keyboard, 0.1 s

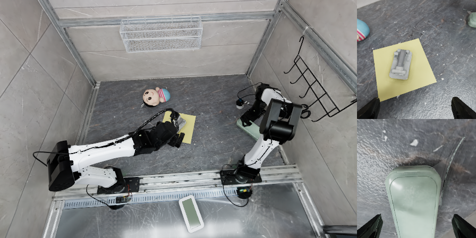R 412 814 514, 2 100 2, 78 -2 63, 88. L -23 699 384, 38 65 66, 86 1 -51, 87. Camera 871, 0 84 54, 100 0 0

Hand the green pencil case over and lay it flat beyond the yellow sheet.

-
